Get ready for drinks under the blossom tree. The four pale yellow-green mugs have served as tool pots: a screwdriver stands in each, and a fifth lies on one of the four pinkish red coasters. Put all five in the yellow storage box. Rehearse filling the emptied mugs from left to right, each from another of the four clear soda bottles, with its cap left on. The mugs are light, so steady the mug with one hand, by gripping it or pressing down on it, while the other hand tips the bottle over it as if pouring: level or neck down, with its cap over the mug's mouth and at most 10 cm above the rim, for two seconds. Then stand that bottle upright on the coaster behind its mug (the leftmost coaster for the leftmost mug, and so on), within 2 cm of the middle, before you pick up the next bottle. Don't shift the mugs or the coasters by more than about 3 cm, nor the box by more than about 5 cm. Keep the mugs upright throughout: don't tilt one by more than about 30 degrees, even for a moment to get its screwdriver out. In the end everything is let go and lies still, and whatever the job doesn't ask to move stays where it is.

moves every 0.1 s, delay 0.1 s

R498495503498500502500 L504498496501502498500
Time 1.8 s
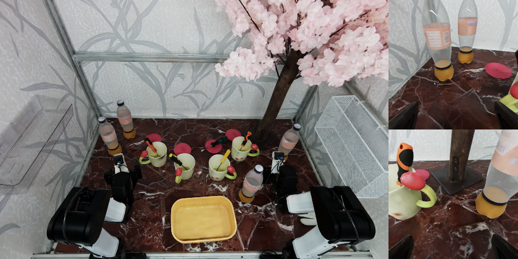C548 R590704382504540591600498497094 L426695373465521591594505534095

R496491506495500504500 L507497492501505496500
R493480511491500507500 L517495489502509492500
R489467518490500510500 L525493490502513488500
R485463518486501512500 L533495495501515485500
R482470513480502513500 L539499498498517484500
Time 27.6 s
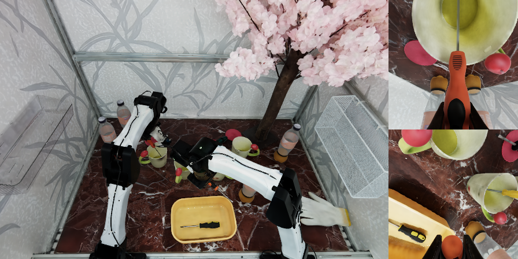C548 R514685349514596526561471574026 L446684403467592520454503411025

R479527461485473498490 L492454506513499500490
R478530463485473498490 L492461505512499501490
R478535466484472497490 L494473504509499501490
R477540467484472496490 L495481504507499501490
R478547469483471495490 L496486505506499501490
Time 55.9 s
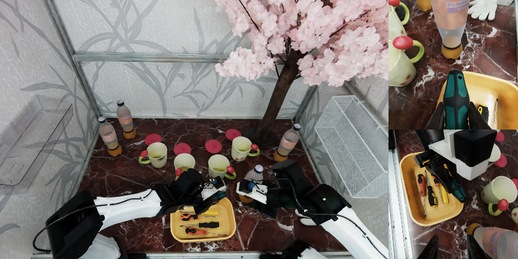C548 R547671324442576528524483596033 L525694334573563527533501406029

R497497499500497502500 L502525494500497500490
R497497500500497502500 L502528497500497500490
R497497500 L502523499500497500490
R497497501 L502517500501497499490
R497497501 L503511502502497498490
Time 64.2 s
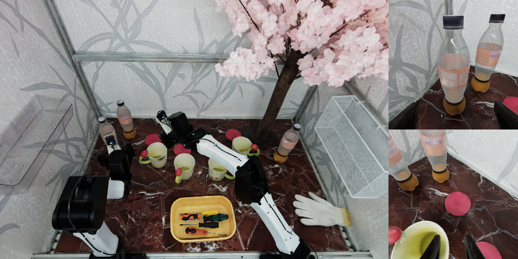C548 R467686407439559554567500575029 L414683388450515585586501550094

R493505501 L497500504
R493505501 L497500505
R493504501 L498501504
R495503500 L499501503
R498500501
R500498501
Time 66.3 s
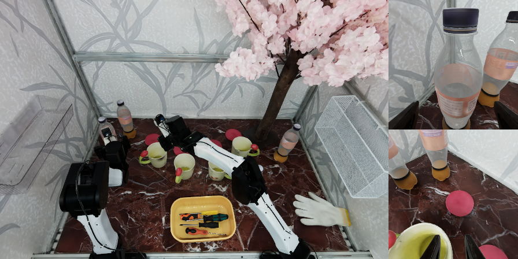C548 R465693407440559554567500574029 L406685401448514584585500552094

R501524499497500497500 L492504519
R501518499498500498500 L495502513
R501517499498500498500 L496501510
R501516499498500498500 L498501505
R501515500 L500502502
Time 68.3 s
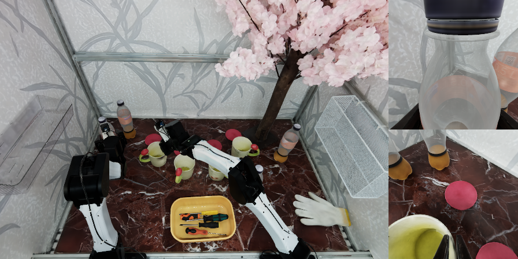C548 R465700406442563552567501574009 L402686408449514585586501552079

L500500500500500500460
L500499500500500500460
L500500500500500500460
L500500500500500500460
L500493500
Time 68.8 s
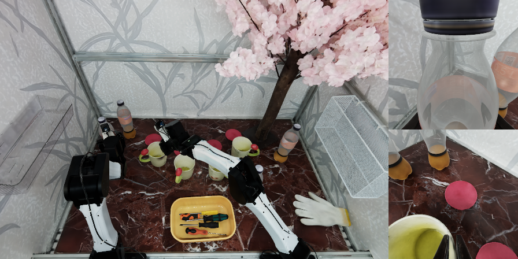C548 R465700406442563552567501574008 L402686408449514585586501551062

L500487500
L500480500
L500474499
L500470499
L500467500
L500471500503500500490
L500474500503500500490
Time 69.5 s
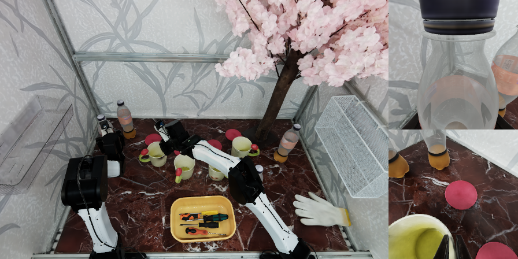C548 R465700406442563552567501574008 L402683408449516585586502551062

L500475499503500500490
L500472499504500500490
L500469500505500500490
L500467500505500500490
L500470500505500500490
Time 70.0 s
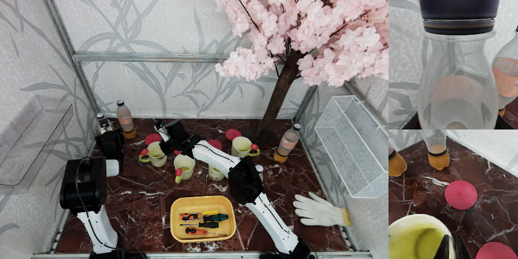C548 R465700406442563552567501574008 L402681408449518584586503551062

L500474499505500500490
L500478499505500500490
L500479500504500500490
L501479500505500500490
L501478500505500500490
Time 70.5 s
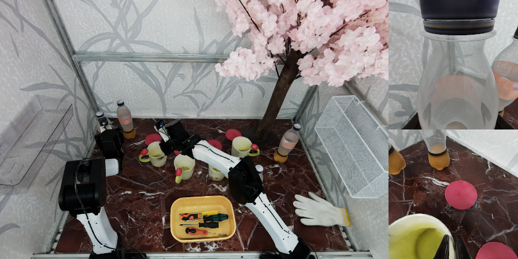C548 R465700406442563552567501574008 L402679408449518584586503551062

L500479500505500500490
L500484500504500500490
L500493500
hold
L500504500
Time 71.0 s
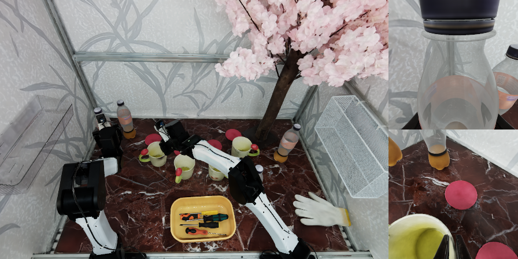C548 R465700406442563552567501574008 L402673408449513585586501551062

L500504500
L500504500
L500504500
L500504500
L500503500
L500503500
L500503500
L500503500
L503504499497502504490
L506505498496504508490
L511505496493506515490
L514506494492508521490
L516503493491509525490
L517498493492511527490
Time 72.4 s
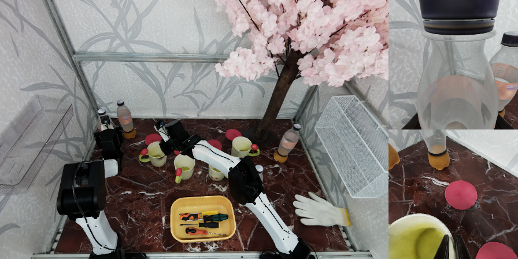C548 R465700406442563552567501574008 L404676407451514586587514547062

L517493494494511528490
L517489493495512529490
L517486493496512529490
L517484493496512529490
L517484493497512530490
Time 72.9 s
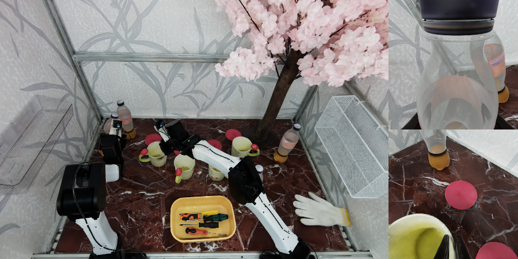C548 R465700406442563552567501574008 L409678405460513591584545531062

L517486492497512530490
L517488492497512530490
L517489492497511530490
L517488492498511530490
L516489492498511530490
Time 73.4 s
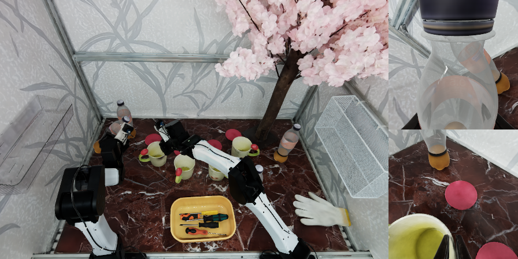C548 R465700406442563552567501574008 L414677403470510595568572514062

L517490491498512530490
L517490491499512530490
L517490491499512530490
L517491492499511530490
L517491492500511530490
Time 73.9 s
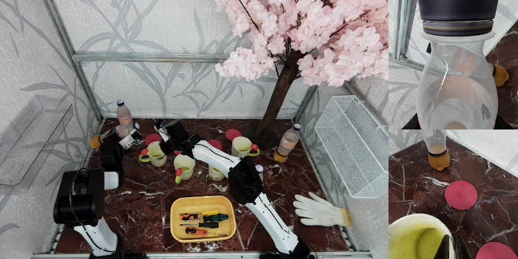C548 R465700406442563552567501574008 L420677401482509598542591500062

L517492492500511530490
L517493492500511530490
L518493493500511531490
L518493495501510528490
L517495497500508524490
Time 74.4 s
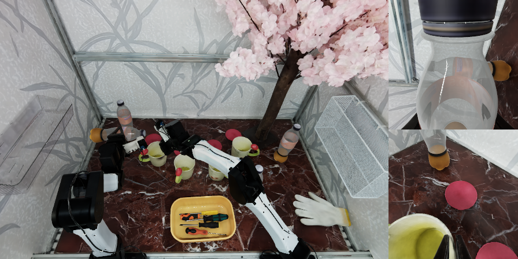C548 R465700406442563552567501574008 L425676400492507599509599493062

L515497497500507521490
L514497497500505516490
L512496498500504514490
L511496499500504513490
L511495500500504512490
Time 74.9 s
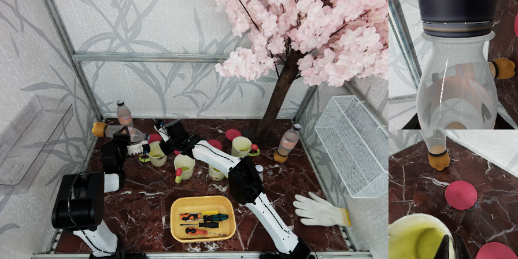C548 R465700406442563552567501574008 L429676400497508600488599492062

L508494500501503509490
L506493500502502506490
L504491500503501504490
L503490500503501502490
L503491500503501502490
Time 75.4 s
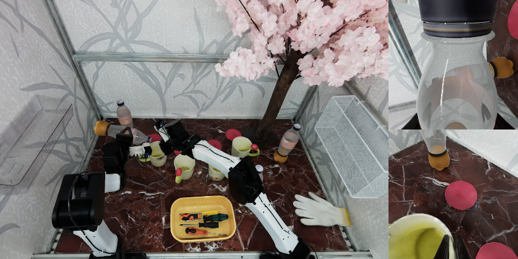C548 R465700406442563552567501574008 L431677400499510600480598490062

L502491500503501501490
L502491500
L502491500
L502492500
L501494500
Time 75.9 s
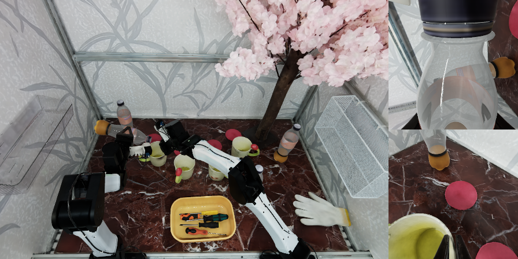C548 R465700406442563552567501574008 L431676400499509600479597491062

L500496500
L500497500
hold
hold
hold
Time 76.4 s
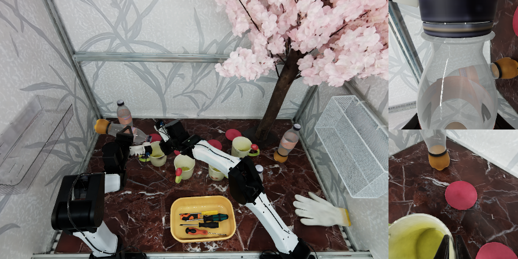C548 R465700406442563552567501574008 L431675400500507600479597493062

hold
hold
hold
hold
hold
hold
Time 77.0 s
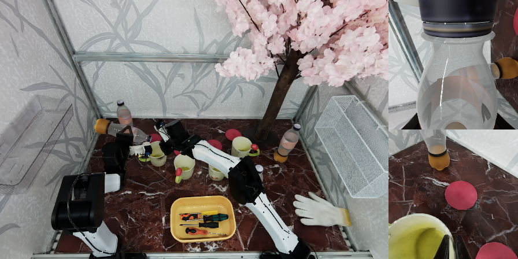C548 R465700406442563552567501574008 L431674400500507600479597493062

hold
hold
hold
hold
hold
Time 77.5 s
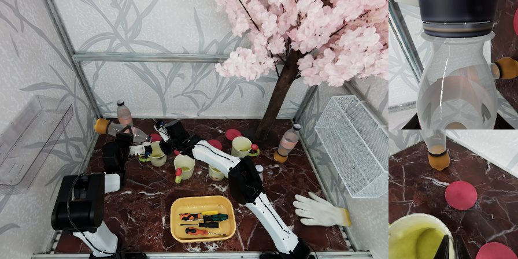C548 R465700406442563552567501574008 L431674400500507600479597493062

hold
hold
hold
hold
hold
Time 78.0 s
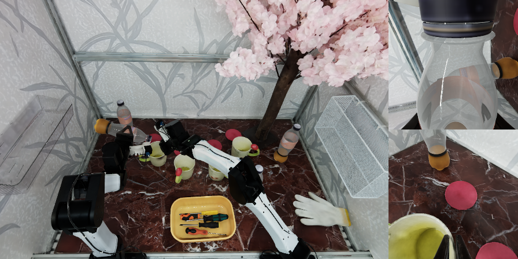C548 R465700406442563552567501574008 L431674400500507600479597493062

hold
hold
hold
hold
hold
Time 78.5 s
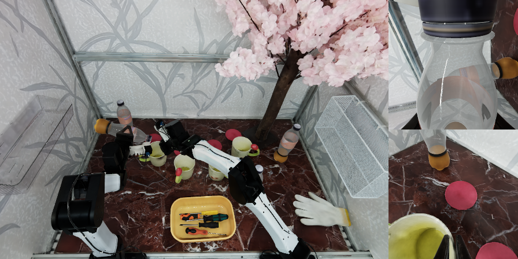C548 R465700406442563552567501574008 L431674400500507600479597493062

hold
R500500500500500500528
R500500500500500500528
R500500499500500500521
hold
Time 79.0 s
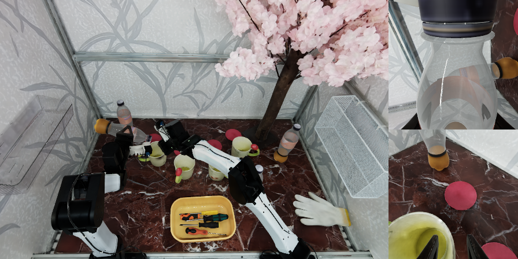C548 R465700406442563552567501574034 L431674400500507600479597493062

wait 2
R501485499501500502500
R501469499503500504500
R503447499506500506500
R504425499508500508500
R504427500508500508500
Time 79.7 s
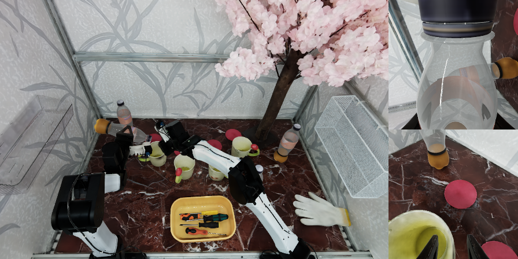C548 R465699406442563552567501574035 L431674400500507600479597493062

R516434503506499505500
R530449506502499501500
R539462509499499498500
R547470508496498496500
R548474503495496495500
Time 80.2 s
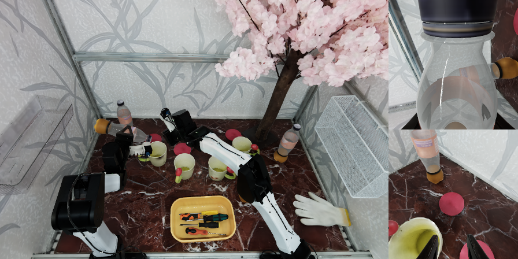C548 R473685410441559556569500573035 L431674400500507600479598493062

R544475497494495495500
R543474491494494496500
R543474488494494496500
R542475486493493496500
R542474484493494497500
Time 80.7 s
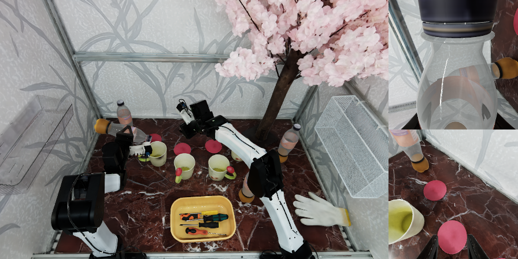C548 R491681414445566551569502573035 L431674400500507600479598493062

R543474481493494497500
R541473478493494498500
R539470472494493498500
R538469468494493499500
R535471466494493499500
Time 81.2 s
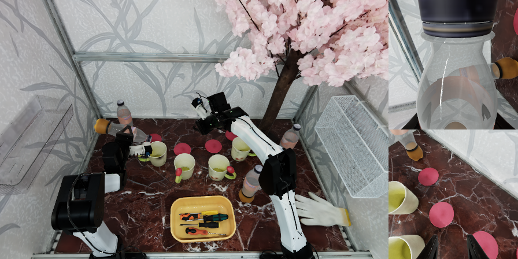C548 R508676413447572544568505573035 L431674400500507600479598493062

R530469461496494499511
R527468458497494500511
R524468455497494500506
R522466455500494501511
R520467453501494501511
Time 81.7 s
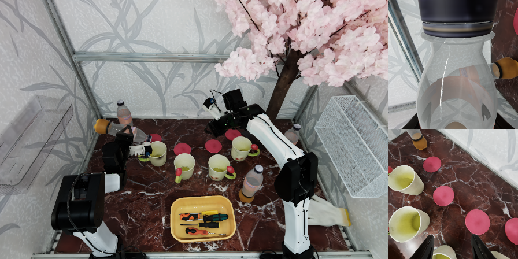C548 R520668402447575539566507575047 L431674400500507600479598493062

R521471454501494501506
R523472456503495502511
R525475456503495503511
R525478458503495503506
R525477461505495504510
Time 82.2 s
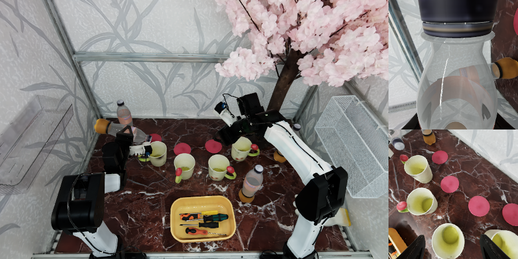C548 R530661387446575539564506577066 L431674400500507600479598493062

R525478461505495505510
R525482461505495505506
R525482462506495506510
R524484461507495506510
R523486461506495507506
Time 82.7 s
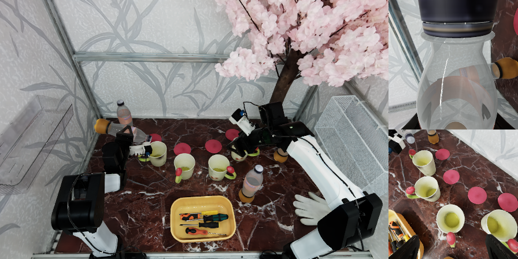C548 R543657375444571542564505577083 L431674400500507600479598493062

R522488460507495508510
R521490460507495509509
R519493460507495508505
R518496460508495509500
R517499460508494509500
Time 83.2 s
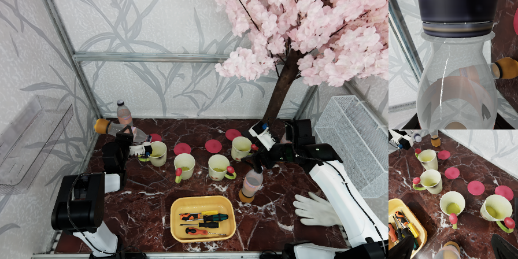C548 R555656362440564548564504576094 L431674400500507600479598493062

R517502460508494509500
R515505462508494509500
R513510461508495509500
R511513462507495508500
R510516463508496508500
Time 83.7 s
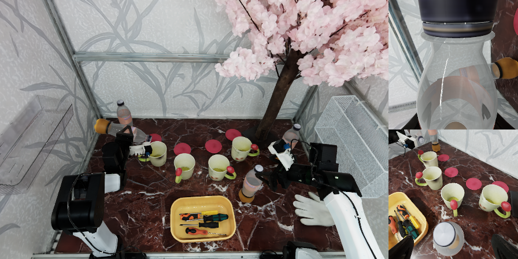C548 R566661350436554555567503574094 L431674400500507600479598493062

R509518463508496509500
R507522463507497510500
R502521466508499510500
R497518471510499510500
R493514476510500510500
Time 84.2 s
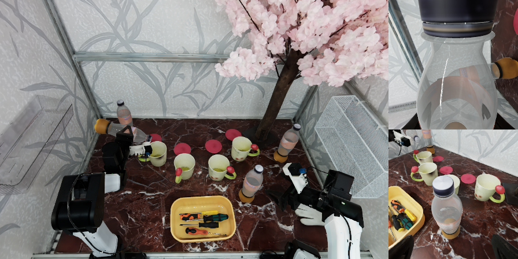C548 R576671340438545565573501569094 L431674400500507600479598493062

R493510481509500509500
R492504486507498508500
R491503492507499508500
R489502495507499507500
R489503497506500507500
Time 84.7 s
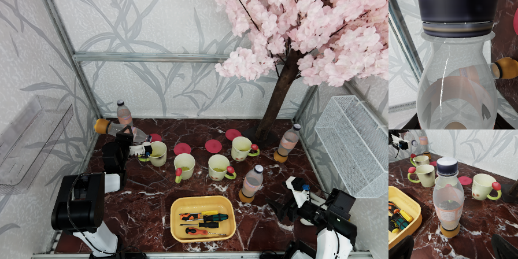C548 R577677335440535572576498565094 L431674400500507600479598493062

R491499500506501507500
R493497501504500507500
R492495501503500507500
R491490503503500507500
R492492501502499506500
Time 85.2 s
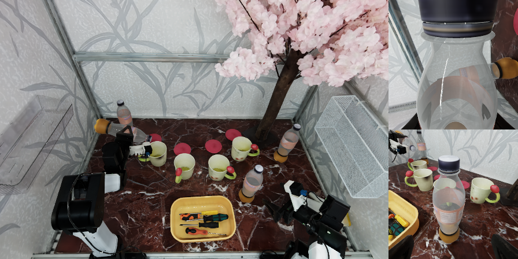C548 R575679336441528576578496562094 L431674400500507600479598493062

R495494501501500505500
R498497500499501504500
R498499499499500503500
R497500497
R497500497
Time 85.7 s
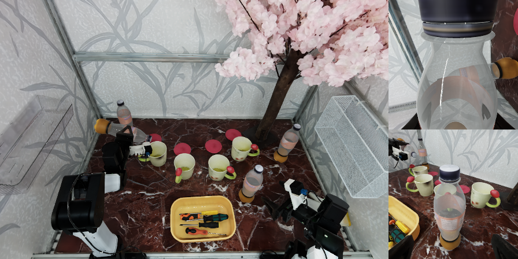C548 R574677337441524577579497562094 L431674400500507600479598493062

R497500497
R497501497
R497501497
R497501497
R498501498
hold
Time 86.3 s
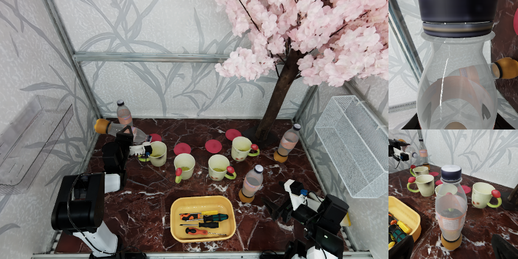C548 R574677336440524576578498562094 L431674400500507600479598493062

hold
hold
hold
hold
L500497502499501496490
L500493503498501491490
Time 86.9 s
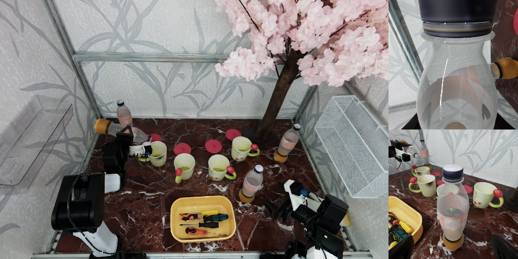C548 R573677336439524576578499563094 L431674400500507600479598493062

L502488504496502484490
L504485504495504479490
L506489504493505476490
L507496504491505474490
L508505503488505473490
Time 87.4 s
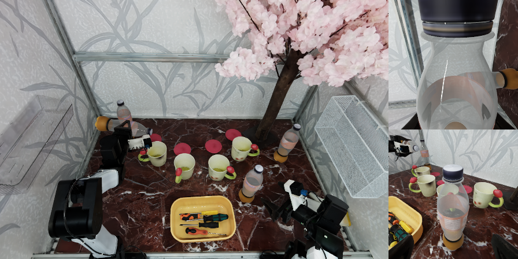C548 R573677336439524576578499563094 L433668402504509600498600491062

L509509503487505472490
L511509503487504472490
L512507503488504472490
L514507503488503472490
L517508503488504472490
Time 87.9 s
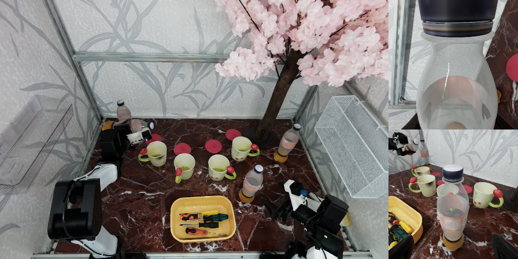C548 R573677336439524576578499563094 L436668404512518598529593479062

L518509503488504472490
L520511504488504472490
L521513506487504472490
L521516508486504472490
L519518510486505472490
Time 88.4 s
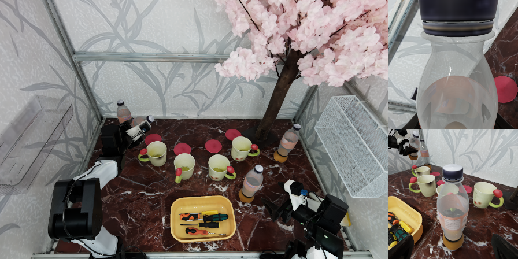C548 R573677336439524576578499563094 L441667406520522595557577470062

L519520511486505472490
L518519514486506472490
L517517516487507472490
L516514521488508472490
L514513523489509472490
